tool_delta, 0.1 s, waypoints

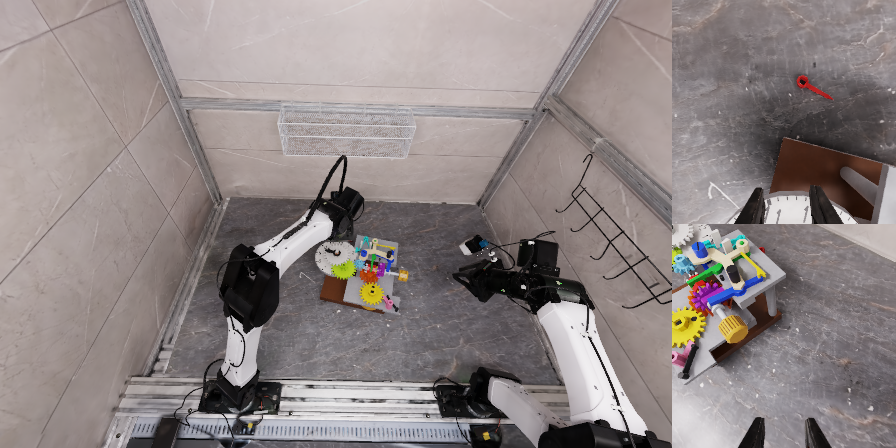R 350 625 372, -45 68 58, 79 -1 61, 26. L 17 678 547, 0 86 52, 100 -1 2, 28. Camera 849, 2 76 65, 100 -3 0

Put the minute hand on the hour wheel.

R500500500500500501501 L539521512477514522499
